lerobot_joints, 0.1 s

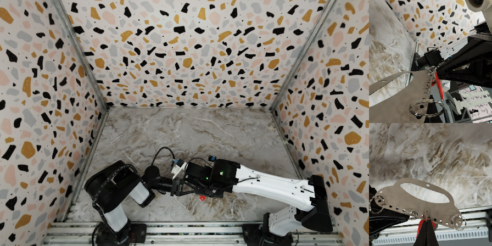R joints 70 88 80 -75 13 80, 131 -40 169, 25 4 -97, -16 -98 -8, 2. L joints -39 99 14 84 62 -61, 137 5 140, -18 -98 0, -47 8 88, 2. Camera -121 57 875, 64 -1 -76, 0 -100 2
{"right_j1.pos": 70.5, "right_j2.pos": 88.2, "right_j3.pos": 79.9, "right_j4.pos": -74.6, "right_j5.pos": 12.6, "right_j6.pos": 79.9, "right_grip.pos": 2, "left_j1.pos": -39.2, "left_j2.pos": 99.1, "left_j3.pos": 13.8, "left_j4.pos": 84.3, "left_j5.pos": 61.9, "left_j6.pos": -61.1, "left_grip.pos": 2}

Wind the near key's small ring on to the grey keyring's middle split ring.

{"right_j1.pos": 68.2, "right_j2.pos": 88.0, "right_j3.pos": 82.4, "right_j4.pos": -76.9, "right_j5.pos": 10.2, "right_j6.pos": 77.8, "right_grip.pos": 0, "left_j1.pos": -37.2, "left_j2.pos": 103.5, "left_j3.pos": 13.2, "left_j4.pos": 84.2, "left_j5.pos": 60.9, "left_j6.pos": -54.4, "left_grip.pos": 0}
